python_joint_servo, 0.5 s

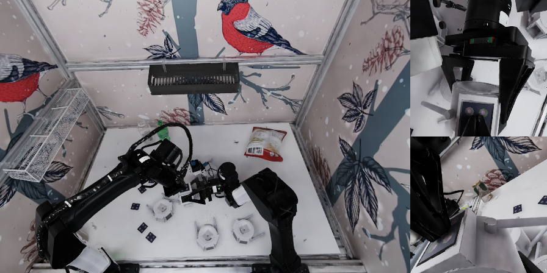R joints 31 117 45 67 -74 33, 256 33 138, -26 97 -2, 76 19 -62, 78. L joints -39 92 84 -61 14 27, 256 43 194, 12 -40 -91, -93 -36 3, 5. Camera -97 -62 895, 65 2 -76, 0 -100 -3
right.servo_j([0.545, 2.040, 0.780, 1.174, -1.292, 0.571])
right.gripper.move(0.078)
left.servo_j([-0.683, 1.600, 1.464, -1.060, 0.239, 0.466])
left.gripper.move(0.005)

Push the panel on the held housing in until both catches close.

right.servo_j([0.545, 2.055, 0.789, 1.319, -1.291, 0.547])
right.gripper.move(0.066)
left.servo_j([-0.682, 1.637, 1.419, -1.118, 0.207, 0.465])
left.gripper.move(0.006)
